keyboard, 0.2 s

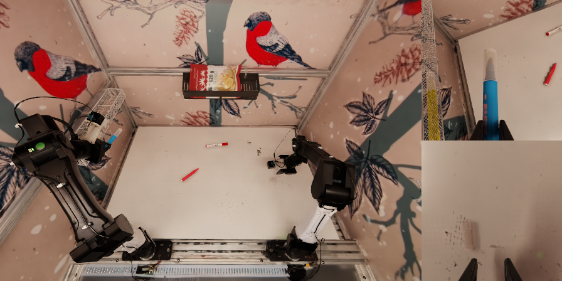R 370 817 463, -30 95 9, -14 -14 98, 27. L -370 482 371, 10 71 70, 95 15 -28, 14. Camera 874, 1 77 64, 100 -1 0

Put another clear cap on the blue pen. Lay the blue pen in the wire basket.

R> d1 r1 w1 L> a17 r7 s1 q3 j1 x14
